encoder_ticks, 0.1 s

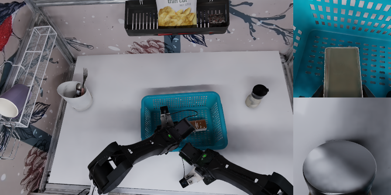R joints 52 91 49 -50 10 -70, 168 -140 22, 9 -15 -99, 85 52 0, 43. L joints -49 116 75 -27 -34 -57, 355 27 40, 62 13 -77, 24 -97 3, 43. Camera -1 -2 1057, 44 12 -89, 6 -99 -10
2639,3083,2606,1474,2167,1246,43,1491,3370,2902,1746,1664,1394,43

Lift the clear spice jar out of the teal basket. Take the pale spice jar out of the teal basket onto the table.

2643,3070,2623,1427,2169,1250,0,1493,3363,2908,1697,1668,1395,0
